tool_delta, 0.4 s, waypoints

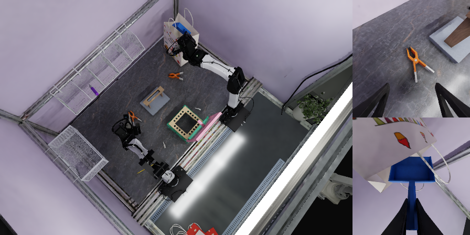R 68 1170 845, 0 26 97, -70 -69 18, 15. L -289 1426 345, -9 73 67, 99 -1 13, 84. Camera 1498, 0 96 27, 100 0 0

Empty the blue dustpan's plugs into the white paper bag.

R500500499500500499485 L500500500500500500499
